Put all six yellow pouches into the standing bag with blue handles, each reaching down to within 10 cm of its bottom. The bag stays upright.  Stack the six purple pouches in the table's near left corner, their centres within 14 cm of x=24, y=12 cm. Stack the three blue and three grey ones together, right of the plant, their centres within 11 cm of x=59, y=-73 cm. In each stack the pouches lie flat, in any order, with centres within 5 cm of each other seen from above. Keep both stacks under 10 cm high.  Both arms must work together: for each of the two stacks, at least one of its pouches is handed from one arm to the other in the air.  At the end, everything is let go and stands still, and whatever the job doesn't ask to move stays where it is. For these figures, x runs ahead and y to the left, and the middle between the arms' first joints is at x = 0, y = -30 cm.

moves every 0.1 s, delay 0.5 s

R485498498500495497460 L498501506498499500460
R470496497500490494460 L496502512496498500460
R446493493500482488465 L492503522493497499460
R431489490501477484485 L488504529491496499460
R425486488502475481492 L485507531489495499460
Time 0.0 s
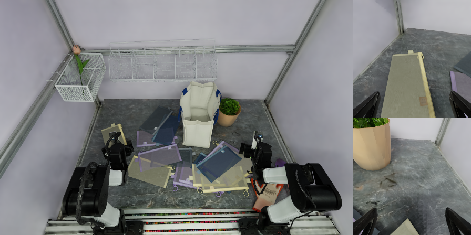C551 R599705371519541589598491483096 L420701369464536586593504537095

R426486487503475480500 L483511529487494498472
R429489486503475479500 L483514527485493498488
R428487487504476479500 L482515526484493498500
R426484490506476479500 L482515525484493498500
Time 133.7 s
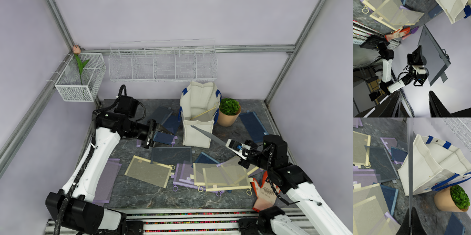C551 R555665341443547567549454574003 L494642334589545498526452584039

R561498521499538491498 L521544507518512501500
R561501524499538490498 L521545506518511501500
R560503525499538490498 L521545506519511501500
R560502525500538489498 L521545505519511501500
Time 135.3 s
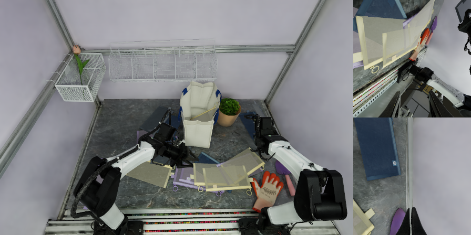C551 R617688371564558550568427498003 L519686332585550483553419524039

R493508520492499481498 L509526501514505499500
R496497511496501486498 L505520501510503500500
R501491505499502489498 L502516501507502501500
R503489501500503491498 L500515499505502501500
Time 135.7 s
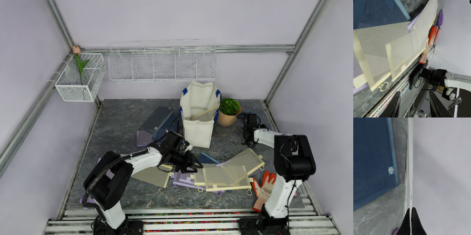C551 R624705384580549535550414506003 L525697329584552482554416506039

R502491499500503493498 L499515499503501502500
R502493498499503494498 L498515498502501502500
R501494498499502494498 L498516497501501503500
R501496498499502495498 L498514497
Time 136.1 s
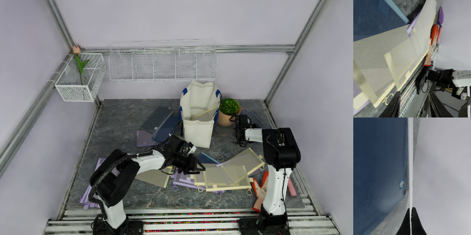C551 R621711391584541534538409515003 L528702330584552484552415495039

R500499498499501496498 L499508498
L500503499
hold
hold
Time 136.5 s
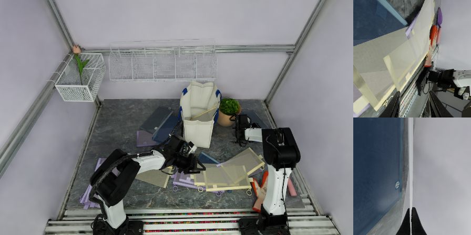C551 R622710391586538534536408514003 L528702330584552485551415492039

hold
hold
hold
hold
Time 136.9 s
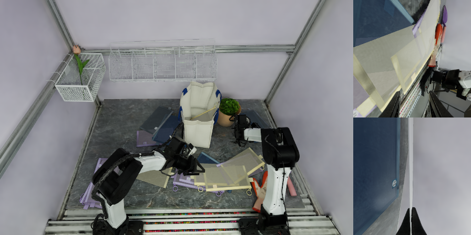C551 R622709391588535532532406514003 L527705329583554485553416491039

R498511505
R497522510
R497523510
R498517507
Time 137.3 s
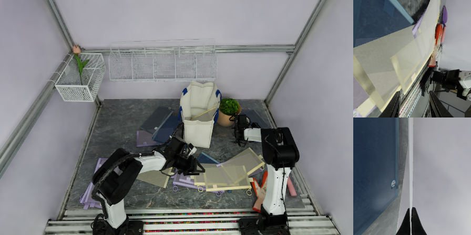C551 R622709391588534532532406514003 L528705329583554485553416491039

R499505504501500502540
R500503502499500503540
R500503502496500509526
R501504502494500515500
R501505501492500521500
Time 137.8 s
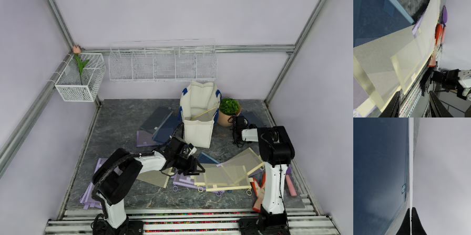C551 R622714393588534532531406514003 L528705329583554485553416491039

R502505497491500525500
R492503488492500524500
R479501481493500522500
R468497476494500520500
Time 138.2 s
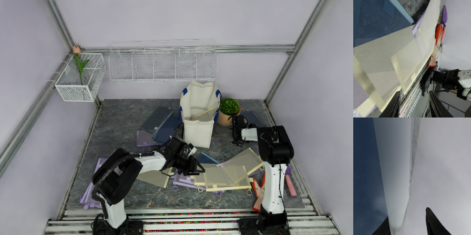C551 R621715394587536532533407515041 L528705329583554485553416491039

R462495476495500519500
R464477478497501514500
R470459479498501510500
R474457463501503517460
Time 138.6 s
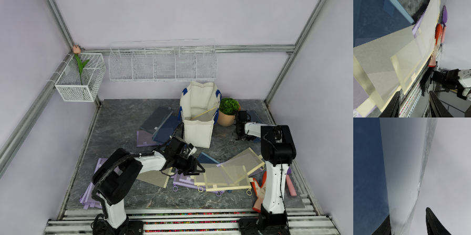C551 R621717394580554528549416522041 L528705329583554485553416491039

R475462447505505526460
R475474430505506533481
R472486423504506536500
R468495425504506538500
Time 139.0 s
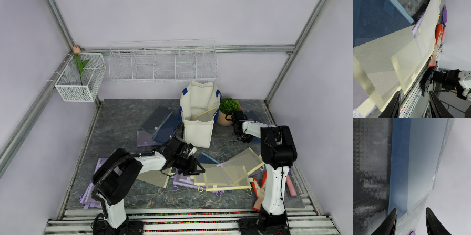C551 R611716388572565525559424527041 L528705329583554485553416491039

R465499425504506539500
R463504426505506540500
R462507425505506540500
R465514432503506537500
